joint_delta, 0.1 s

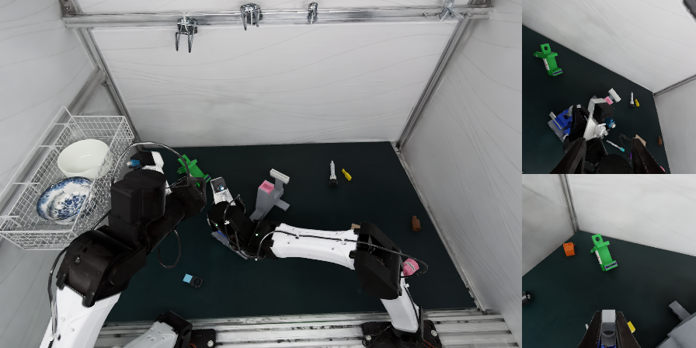R joints 66 121 97 0 40 17, 335 192 210, 87 38 -32, 40 -92 -1, 11. L joints -30 54 89 -62 -11 -44, 228 216 412, 86 -26 -44, 4 -83 56, 45. Camera -129 82 875, 64 -2 -77, -4 -100 -1

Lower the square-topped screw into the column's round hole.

R500504498499499502489 L500500500500500500501
